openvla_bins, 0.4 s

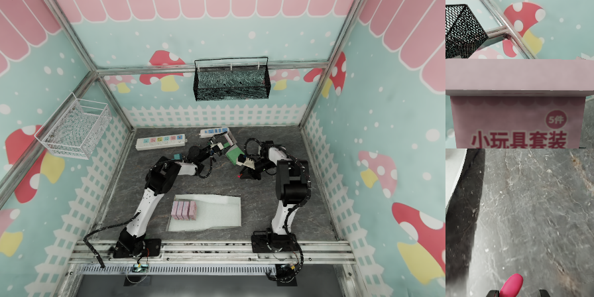R 101 135 945, -74 45 50, 7 -69 72, 25. L 30 -50 963, 85 -53 -8, 53 84 13, 65. Camera 922, -2 -60 -80

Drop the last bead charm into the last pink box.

131 103 104 93 154 163 59 128 128 128 128 128 128 166
